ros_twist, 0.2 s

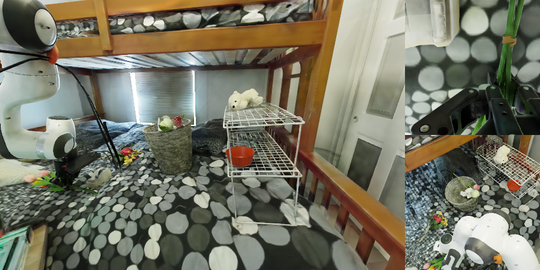R 176 513 27, -11 22 -97, -78 -63 -5, 15. Camera 241 -387 476, 61 73 -30, 76 -64 -1

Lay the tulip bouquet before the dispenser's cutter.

twist: {linear: {x: 0.001, y: 0.001, z: -0.003}, angular: {x: 0.00, y: -0.01, z: 0.01}}
gripper: {position: 0.054}
